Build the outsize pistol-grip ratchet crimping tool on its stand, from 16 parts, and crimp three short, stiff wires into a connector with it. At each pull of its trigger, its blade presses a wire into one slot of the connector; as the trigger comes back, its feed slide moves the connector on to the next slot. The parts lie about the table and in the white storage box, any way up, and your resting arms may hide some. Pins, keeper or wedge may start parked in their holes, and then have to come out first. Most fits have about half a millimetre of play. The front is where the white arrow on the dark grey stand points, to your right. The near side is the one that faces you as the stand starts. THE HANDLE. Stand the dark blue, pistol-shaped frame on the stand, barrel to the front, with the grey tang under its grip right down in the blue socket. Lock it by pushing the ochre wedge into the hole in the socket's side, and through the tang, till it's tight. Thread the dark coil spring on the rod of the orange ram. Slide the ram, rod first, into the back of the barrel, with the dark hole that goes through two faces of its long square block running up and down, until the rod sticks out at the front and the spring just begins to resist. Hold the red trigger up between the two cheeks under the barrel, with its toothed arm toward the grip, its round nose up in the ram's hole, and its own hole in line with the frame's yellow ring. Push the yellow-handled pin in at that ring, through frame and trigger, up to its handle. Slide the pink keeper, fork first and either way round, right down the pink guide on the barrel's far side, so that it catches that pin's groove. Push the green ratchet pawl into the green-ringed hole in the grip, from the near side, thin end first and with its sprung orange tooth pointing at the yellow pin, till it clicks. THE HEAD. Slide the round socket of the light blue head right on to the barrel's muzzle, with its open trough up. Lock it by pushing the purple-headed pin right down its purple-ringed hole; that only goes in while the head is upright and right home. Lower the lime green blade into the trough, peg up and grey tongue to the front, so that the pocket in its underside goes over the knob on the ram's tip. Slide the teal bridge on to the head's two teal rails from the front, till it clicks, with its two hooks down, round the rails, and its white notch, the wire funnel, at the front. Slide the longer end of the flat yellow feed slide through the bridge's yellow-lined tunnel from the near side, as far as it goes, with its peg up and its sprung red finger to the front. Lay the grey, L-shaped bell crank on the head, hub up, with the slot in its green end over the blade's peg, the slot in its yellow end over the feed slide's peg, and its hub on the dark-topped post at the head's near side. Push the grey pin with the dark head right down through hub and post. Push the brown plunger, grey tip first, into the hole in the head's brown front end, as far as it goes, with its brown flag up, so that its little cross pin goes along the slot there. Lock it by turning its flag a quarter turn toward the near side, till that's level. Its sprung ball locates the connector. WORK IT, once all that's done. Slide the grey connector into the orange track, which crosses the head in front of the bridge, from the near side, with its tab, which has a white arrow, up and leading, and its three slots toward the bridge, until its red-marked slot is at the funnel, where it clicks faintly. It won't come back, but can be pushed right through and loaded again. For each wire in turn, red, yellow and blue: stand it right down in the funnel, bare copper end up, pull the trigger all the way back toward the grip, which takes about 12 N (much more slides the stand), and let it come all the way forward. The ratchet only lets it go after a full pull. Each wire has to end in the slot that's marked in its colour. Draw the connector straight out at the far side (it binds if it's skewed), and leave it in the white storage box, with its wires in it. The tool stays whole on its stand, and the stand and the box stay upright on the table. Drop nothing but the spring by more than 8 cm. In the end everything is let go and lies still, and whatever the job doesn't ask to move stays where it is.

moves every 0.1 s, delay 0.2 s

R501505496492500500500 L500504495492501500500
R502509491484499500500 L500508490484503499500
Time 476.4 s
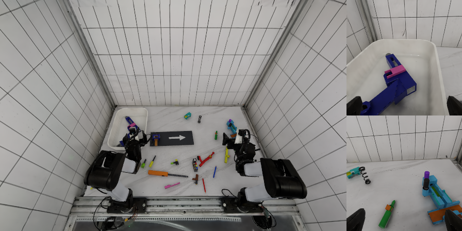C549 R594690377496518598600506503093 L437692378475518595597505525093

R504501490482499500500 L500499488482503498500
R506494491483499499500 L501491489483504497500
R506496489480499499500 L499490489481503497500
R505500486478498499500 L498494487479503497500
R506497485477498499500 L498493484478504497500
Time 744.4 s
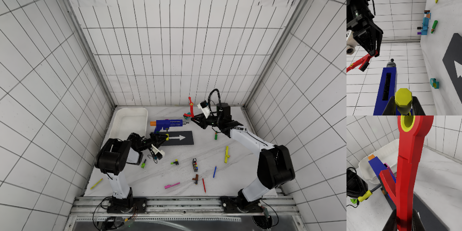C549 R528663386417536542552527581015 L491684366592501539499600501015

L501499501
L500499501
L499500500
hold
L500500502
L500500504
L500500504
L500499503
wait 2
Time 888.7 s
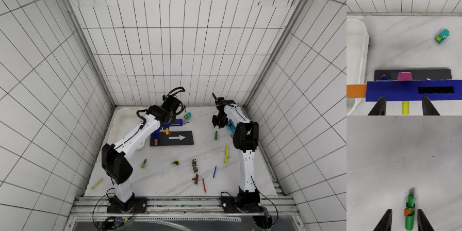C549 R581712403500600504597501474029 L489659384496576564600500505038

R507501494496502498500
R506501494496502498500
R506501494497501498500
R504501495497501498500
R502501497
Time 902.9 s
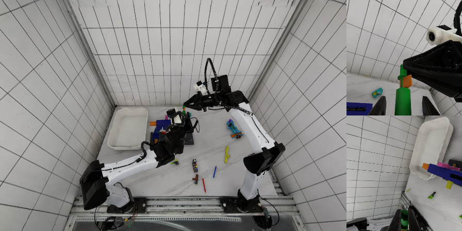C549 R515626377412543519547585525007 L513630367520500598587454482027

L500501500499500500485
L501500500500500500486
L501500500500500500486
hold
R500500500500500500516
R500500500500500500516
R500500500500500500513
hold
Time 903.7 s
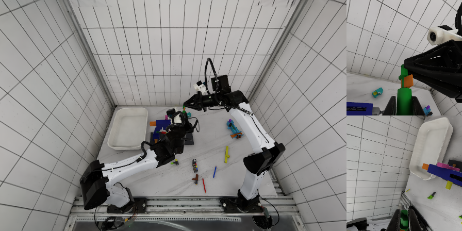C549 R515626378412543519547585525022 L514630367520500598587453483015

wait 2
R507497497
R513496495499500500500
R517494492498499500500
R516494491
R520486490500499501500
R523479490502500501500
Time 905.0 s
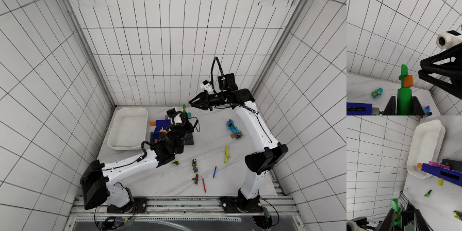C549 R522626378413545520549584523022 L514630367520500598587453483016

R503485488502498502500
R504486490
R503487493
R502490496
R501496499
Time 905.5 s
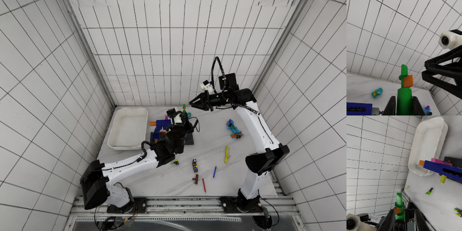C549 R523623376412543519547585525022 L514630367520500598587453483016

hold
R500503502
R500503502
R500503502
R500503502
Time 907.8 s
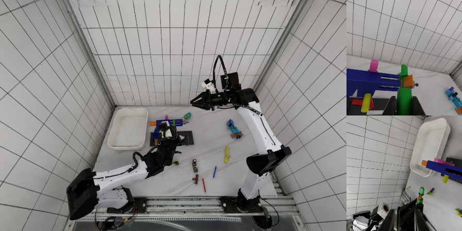C549 R523622375412543519546585525022 L497656360514514598594468491016

L482523502498498505490
L477530502497497506490
L477533503497497506490
L479533504498497506490
L481531506498498506490
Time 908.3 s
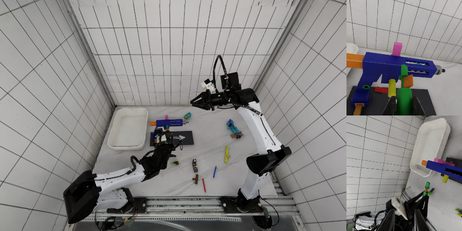C549 R523622375412543519546585525022 L489669360509520598597477496016

L483532508498497506490
L484535510498497507490
L485535510498498506490
L485536511497498507490
L487532511498498506490
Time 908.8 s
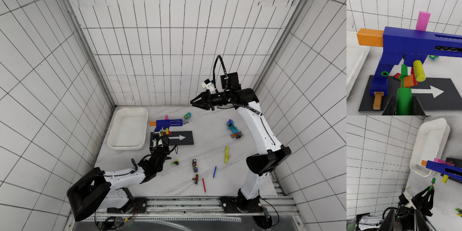C549 R523622375412543519547585525022 L480687362501527596599489502015

L490529511498498506490
L492525510498498505490
L495513508
L496507511501499501490
L496505514501499500490
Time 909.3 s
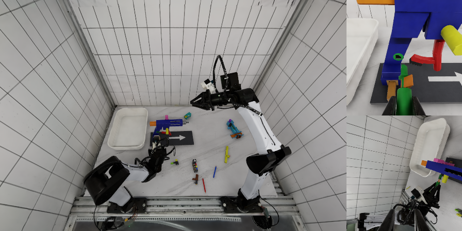C549 R523622375412543519547585525022 L476698365497532595600498504015

L495507515499499501490
L497505515
L500501514
L502499515501500499490
L502500514501499500490
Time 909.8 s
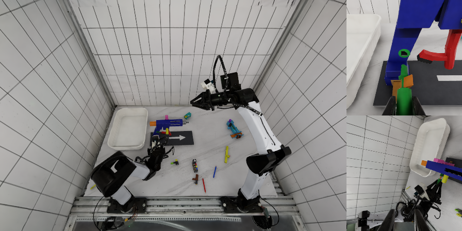C549 R523622375412543519547585525022 L474702367495534594600500506016

L501499515
L500500514
L500498511
L501496509
L502495508
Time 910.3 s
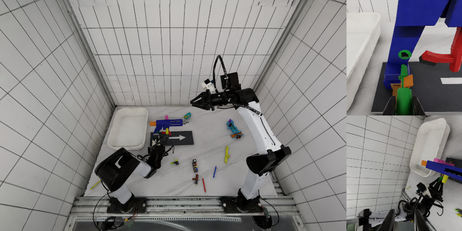C549 R523622375412543519547585525022 L473704370494534594600502506015

L502495508
L502495507
L502496507
L501497506
L500499503
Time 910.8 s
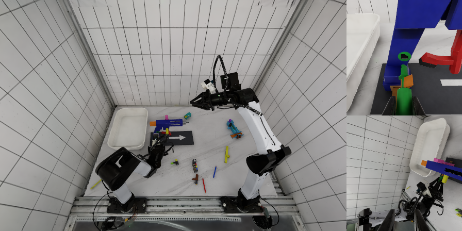C549 R523622375412543519547585525022 L474703371494533594600501506015

hold
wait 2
L500500503
L500500506499500500490
L499500507
L499501504
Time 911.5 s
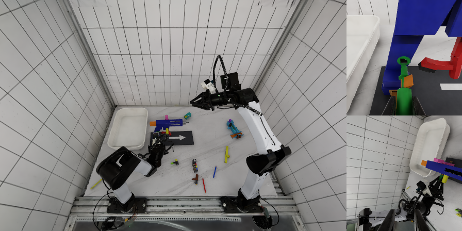C549 R523622375412543519547585525022 L474702373494533594600500507016

L499504500
L500506498
L499505498
L499505498
L499505498
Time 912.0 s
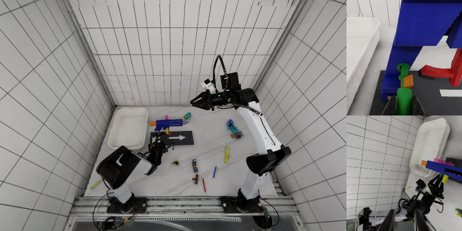C549 R523622375412543519547585525022 L474702374494532594600499507015

L499504498
L499503499
L500502499
hold
hold
hold
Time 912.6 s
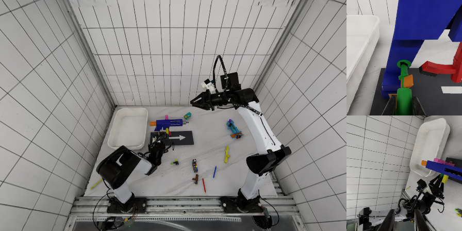C549 R523622375412543519547585525022 L474703374494534594600500506015

hold
L500499502
L500499503
L500499503
L500500503
L500500502
L501500501
L500499502
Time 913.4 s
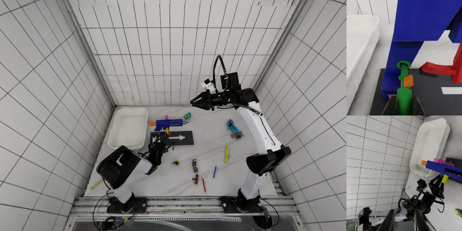C549 R523622375412543519547585525022 L474703374494534594600500506015

L499499502
hold
hold
L500501502
L500501503
L500500504
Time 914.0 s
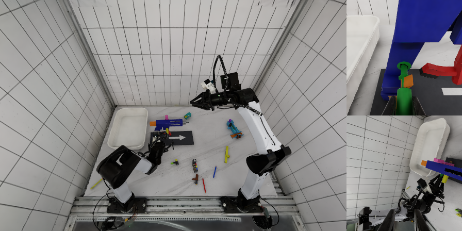C549 R523622375412543519547585525022 L474703375494534594600500506015

L500499504
L500499503
hold
hold
hold
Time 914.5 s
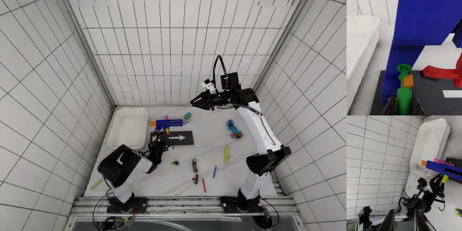C549 R523622375412543519547585525022 L474703376494534594600500507015

hold
L500500503
L500500506
L500500508
L500500509
L500500508
L499500509
L499500507
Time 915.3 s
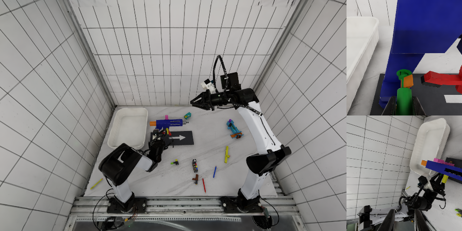C549 R523622375412543519547585525022 L473703379493534594600501507015

L499500504
L499500503
L499500503
L499500503
L499500503
L500500503
L500500503
L499500503
L500500503
L500500503
L500500503
L500500503
L500500502
L502500500
L502500500500500500521
L501500501500500500521
L501500501500500500517
hold
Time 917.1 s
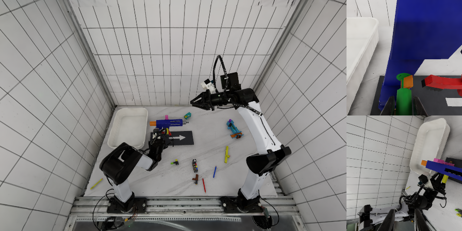C549 R523622375412543519547585525022 L474703380494534594600500506035

L500501498
L500501498
L500501498
L500501498
L500501498
L500501498
L500501498
L499501498
L499501499
L498501499
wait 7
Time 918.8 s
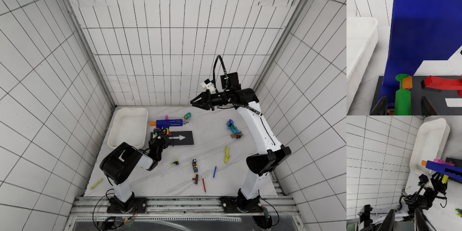C549 R523622375412543519547585525022 L473703380493534594600501507035

hold
R508508508502507495500 L499494493499500501500
R517516515504514491500 L498489486497499502500
R526524520505520487500 L500477482499500500500
R532520519508523485500 L504467483502501498500
R534514519511524485500 L502478489
R534512519512525485500 L500493494
R535515520511526485500 L498503497
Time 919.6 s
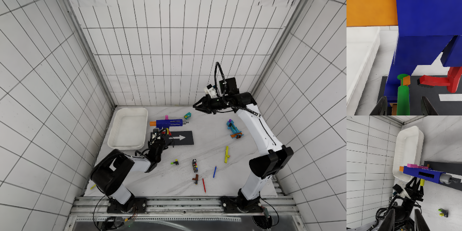C549 R532637382428558537566574513022 L474694375495532594600500505035

R536516522510527485500 L499503498
R536516523510527485500 L500501498
R536515523511527485500
R536514521511527485500
R535512520511526485500
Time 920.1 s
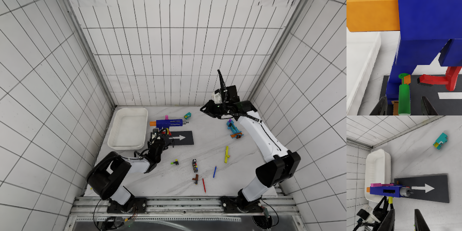C549 R544649388453568556581559497022 L474695374494534594600502506035

R535510520512526485505 L500498500
R535510520512527485505 L500498500
R535511519512527485505 L500497500
R535510519513527485500 L500497500
R535512519512527485500 L500498500
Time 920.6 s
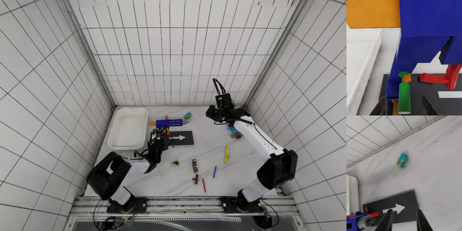C549 R557662394487572569588540476028 L474695374494535594600501506035

R535516519511527485500
R534520520510527485500
R533523518509526485500
R534523517509527485500
R535521516509527484500
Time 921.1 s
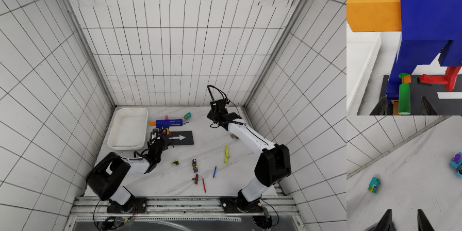C549 R569672400521565573585524454029 L474694374494534594600501506035

R535521515510527484505
R535521513509527483505
R535521512509526483500
R535519511510526483500
R535514513512526483500
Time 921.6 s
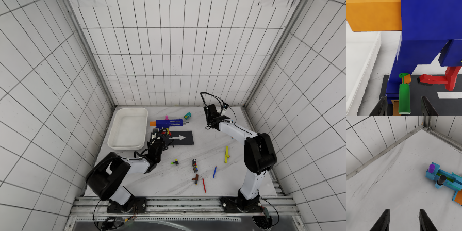C549 R580687405552555565573509433034 L474695374494534594600501506035

R535510515513527483500
R535509514513527482500
R534511511511526482500
R526505503508520485500
R523504499506517486500
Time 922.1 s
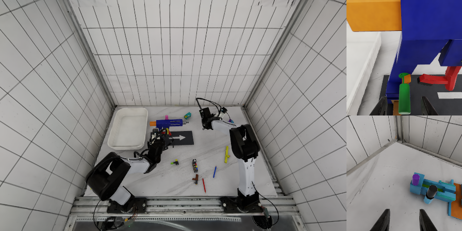C549 R591699412578538550553502415034 L474695374494534594600501506035

R520502498505515487500
R518504500504514488500
R517506498502513489500
R514505497501510490500
R511501498502508491500
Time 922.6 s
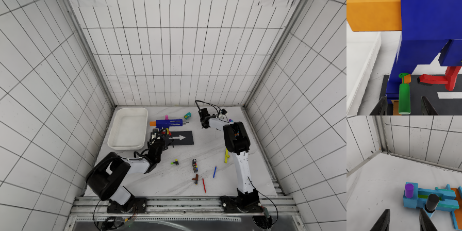C549 R598705415589528536537501407034 L474695374494534594600501506035

R509499499502507491500
R508498500502506492500
R507499500501506492500
R508500499501505492500
R507500500501505493500
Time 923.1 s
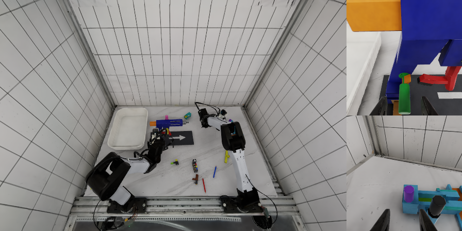C549 R601707417592524531532502405034 L474695374494534594600501506035

R506499497500504493500
R504496497500503494500
R504495494499502494500
R503494495500502494500
R503494496500502494500
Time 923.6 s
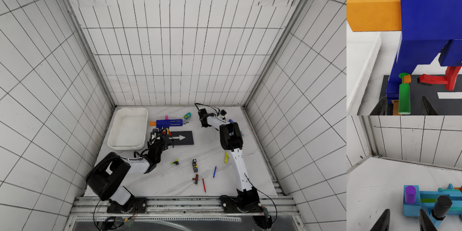C549 R602709418593523529529502404034 L474694374494534594600501506035

R503494496500501494500
R502496497500501495500
R501498498500501497500
R501499498
hold
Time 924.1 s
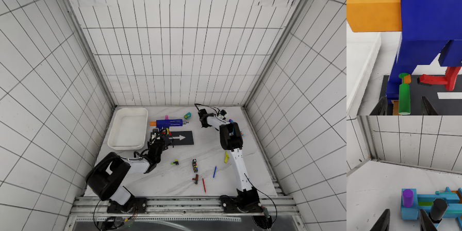C549 R602707417594518528528501404034 L474694374494534594600501506035

hold
hold
hold
R503501504500499500500
R506501507501499499500
R510502507
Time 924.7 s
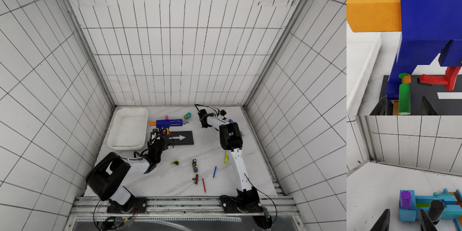C549 R603708417594517528528501404034 L474694374494534594600501506035

R512498507
R508492506503499499500
R506488506504499500500
R504483506504499500500
R505479506505499501500
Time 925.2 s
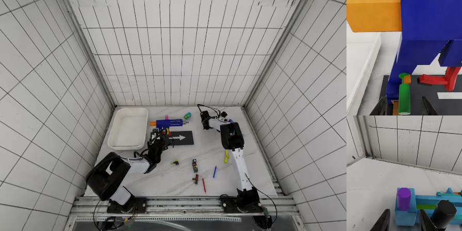C549 R607714417595516527528496404034 L474694374494534594600501506035

R508479505505500501500
R509479504505500501500
R506478505505500501500
R503478504505500501500
R501479505505499502500
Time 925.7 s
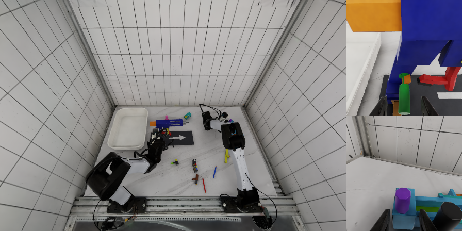C549 R609714417595516527528495404034 L474694374494534594600501506035

R501479504505499502500
R501479504505499502500
R500479504505500502466
R500481504505500502466
R499488503503499502474
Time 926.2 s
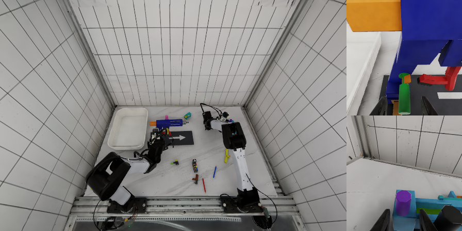C549 R610712417595515527528497404027 L474695374494534594600501506035

R499491503502499501474
R499494502501500500474
R499497500
R500501500
hold
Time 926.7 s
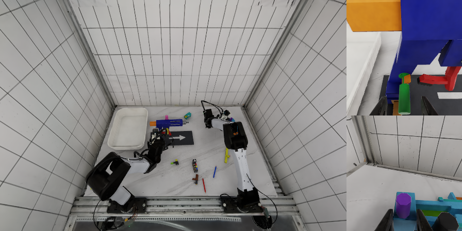C549 R610709418595516528528499404027 L474695374494534594600501506035

hold
hold
hold
R500503499
R500503499
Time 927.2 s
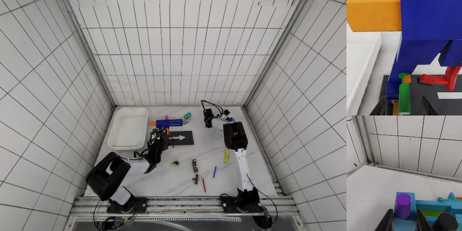C549 R610708419595516528528500404027 L474695374494534594600501506035

R500503499
R500503499
R500503499
R500503499
R500503499
R500499499
R500495499
R500491499
R499487501
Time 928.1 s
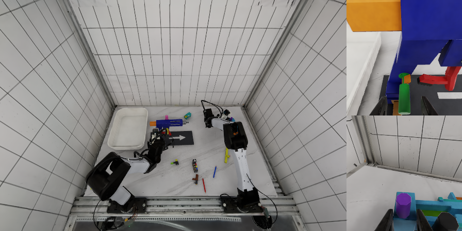C549 R610708418595516528528499404027 L474695374494534594600501506035

R499487501
R499488501
R500491499
R500492499
R500492500
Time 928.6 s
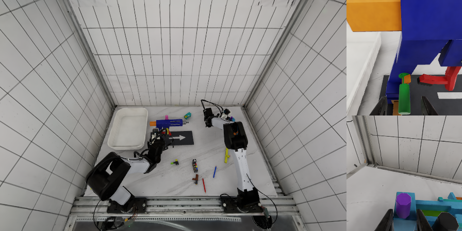C549 R610707419595517528528498404027 L474695374494534594600501506035

R500492500
R500492500
R500492500
R500492500
R500493500
R500495500
R500498499
hold
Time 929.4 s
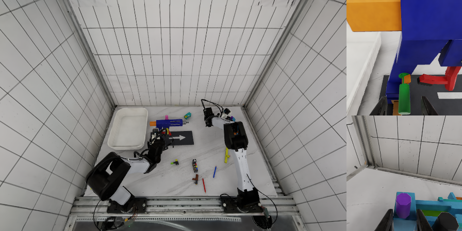C549 R610705419595516528528500404027 L474695374494534594600501506035

R500503499
R500503499
R500503499
R500502500
hold
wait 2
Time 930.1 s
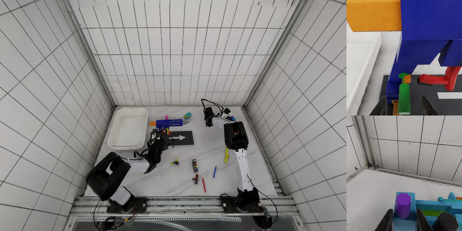C549 R610705419595516528528500404027 L474695374494534594600501506035

R500494499499500501490
R500486497498500501490
R500477499499500502490
R500468503502500503490
R499473505504500503490
R499482504504500503490
R499493503502500502490
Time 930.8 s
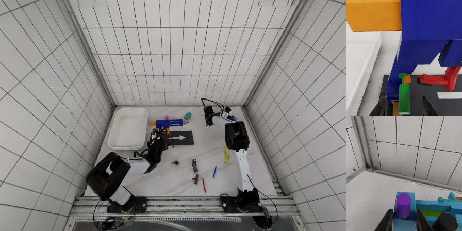C549 R610697418595516527527499404027 L474695374494534594600501506035

R499499502
R499499503
R499500503
R499501503
R499502503
